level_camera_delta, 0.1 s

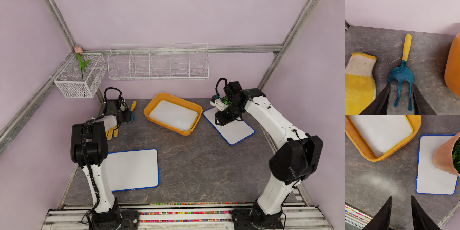R 243 605 451, -19 96 23, 86 5 50, 35. L -303 734 600, 3 71 71, 100 -8 4, 40. Camera 793, 0 77 63, 100 0 0

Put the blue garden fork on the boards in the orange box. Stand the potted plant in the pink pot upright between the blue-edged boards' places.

R512501538509483503501 L507486532510508503501
